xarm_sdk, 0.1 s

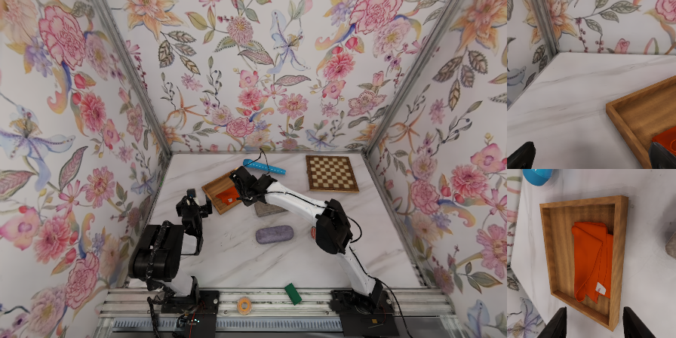R 395 123 115, 55 24 -80, -65 -47 -59, 46. L 373 338 92, 94 22 -25, 21 -98 -8, 94. Camera -131 71 883, 65 1 -76, 0 -100 -1
right.set_servo_cartesian([394.7, 123.3, 115.2, -143.3, -5.9, -58.3])
right.set_gripper_position(417)
left.set_servo_cartesian([373.0, 338.4, 92.4, -161.9, -75.0, -5.6])
left.set_gripper_position(850)

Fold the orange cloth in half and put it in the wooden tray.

right.set_servo_cartesian([396.6, 122.5, 113.7, -143.3, -6.3, -58.9])
right.set_gripper_position(425)
left.set_servo_cartesian([373.0, 338.4, 92.6, -161.8, -75.1, -5.7])
